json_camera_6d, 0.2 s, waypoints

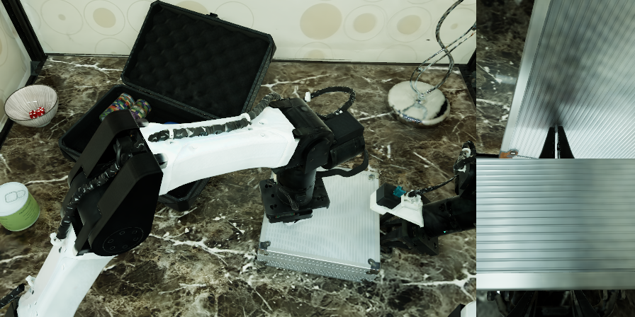R 273 141 775, -64 35 68, 21 -78 59, 36. L 93 107 726, 5 59 81, 99 -16 6, 4. Camera 719, 0 -61 -79
{"right": {"position": [0.273, 0.141, 0.775], "rotation": [-0.736, -0.524, -0.429, 0.209, -0.778, 0.592], "gripper": 0.036}, "left": {"position": [0.093, 0.107, 0.726], "rotation": [-0.159, -0.792, 0.589, 0.986, -0.157, 0.056], "gripper": 0.004}}

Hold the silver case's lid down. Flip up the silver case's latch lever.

{"right": {"position": [0.272, 0.139, 0.777], "rotation": [-0.737, -0.526, -0.425, 0.208, -0.774, 0.598], "gripper": 0.036}, "left": {"position": [0.095, 0.124, 0.750], "rotation": [-0.159, -0.788, 0.594, 0.987, -0.145, 0.072], "gripper": 0.004}}
